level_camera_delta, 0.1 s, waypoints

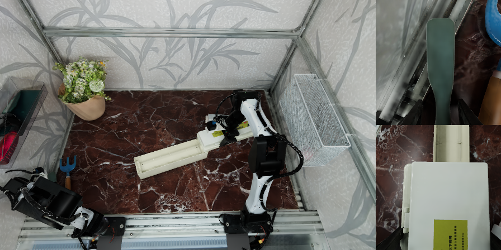R 154 836 480, -49 85 -18, -34 0 94, 85. L -564 976 267, -19 92 35, 88 0 47, 43. Camera 991, 2 84 54, 100 -3 0

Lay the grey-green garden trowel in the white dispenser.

R500500500501501500460 L502501500500500499499
